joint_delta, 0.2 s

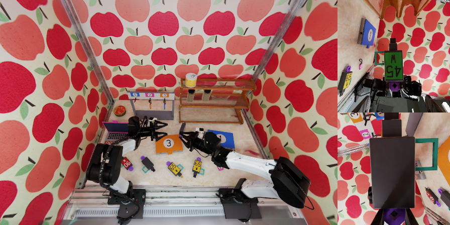R joints 45 75 32 31 -8 103, 269 3 207, 59 79 -19, -30 -1 -95, 26. L joints -8 90 37 40 73 -91, 309 94 202, 14 -99 -6, 24 -2 97, 70. Camera -131 77 889, 64 0 -77, -1 -100 0

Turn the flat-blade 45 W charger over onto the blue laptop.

R500497500529499496474 L465525518568520441501
